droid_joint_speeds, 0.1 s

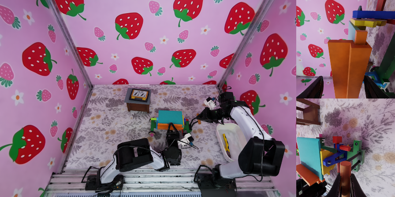R joints -7 84 68 -61 -35 4, 310 -247 169, 29 55 -78, -4 -81 -58, 15. L joints -77 122 54 79 -77 100, 253 -68 158, 100 0 2, 2 -1 -100, 66. Camera -122 61 885, 64 0 -77, -1 -100 -1

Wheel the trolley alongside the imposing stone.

[-0.03, -0.01, 0.00, 0.02, -0.07, 0.00, 1.00, -0.20, 0.04, -0.07, 0.31, -0.21, 0.22, 0.29]
